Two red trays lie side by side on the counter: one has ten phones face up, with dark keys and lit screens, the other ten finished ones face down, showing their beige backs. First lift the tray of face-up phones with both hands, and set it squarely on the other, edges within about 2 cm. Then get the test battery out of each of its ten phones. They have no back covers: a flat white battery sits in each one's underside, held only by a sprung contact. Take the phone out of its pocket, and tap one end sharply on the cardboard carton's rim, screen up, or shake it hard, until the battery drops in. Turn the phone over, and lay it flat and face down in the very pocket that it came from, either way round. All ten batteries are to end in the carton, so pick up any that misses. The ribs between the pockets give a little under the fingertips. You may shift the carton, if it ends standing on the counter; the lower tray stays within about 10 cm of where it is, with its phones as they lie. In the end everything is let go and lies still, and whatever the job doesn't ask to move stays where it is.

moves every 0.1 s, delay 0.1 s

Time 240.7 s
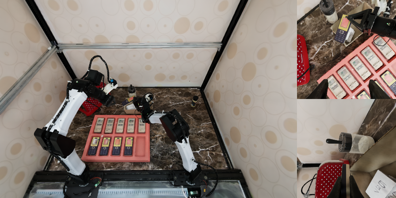C550 R480694411458520589537593496014 L445652379532586540578500438064

R503502501494503509490
R506509502477511538490
R505507501469515556490
R503503501486507524490
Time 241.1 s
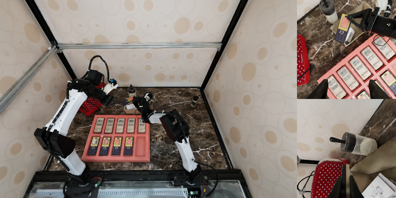C550 R479693411458519589532594495014 L445652379532586540578500438064

R502503500504498488490
R502502500520490457490
R501500501528485440490
R501500500512493473490
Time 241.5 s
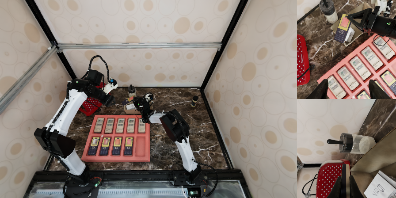C550 R480694411458520589537593497014 L445652379532586540578500438064

R502502500494503509490
R505509501477511538490
R504508501469515556490
R503504500476512545490
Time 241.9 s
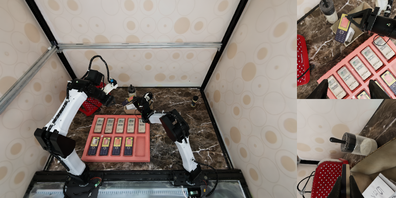C550 R479693411458519589532595494014 L445652379532586540578500438064

R502503500484508529490
R502502501492504515490
R502501501495502508490
R502501501497501504490
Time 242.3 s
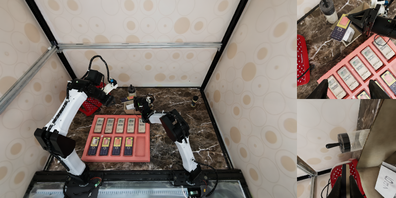C550 R478695410460521589503597478014 L445652379532586540578500438064

R502501501498501502490
R501500500
hold
hold
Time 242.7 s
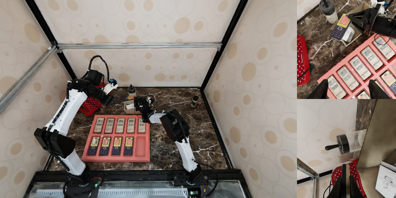C550 R479695410460523589500597475014 L445652379532586540578500438064

hold
R499498500
R499498500
R494487490504498498490
R490477480507496495490
R488466472510495493490
R487459477511495496490
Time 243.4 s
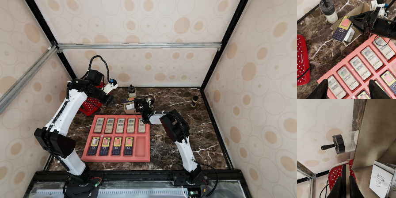C550 R479698407460525588504596474014 L445652379532586540578500438064

R485446477514495497490
R487445476514495496490
R488448470514495495490
R489456476512496496490
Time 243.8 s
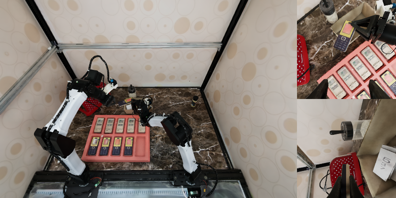C550 R475689400456521587511598482014 L445652379532586540578500438064

R488459473512495496490
R488462471513495495490
R488466467516493491490
R485463467521491489490
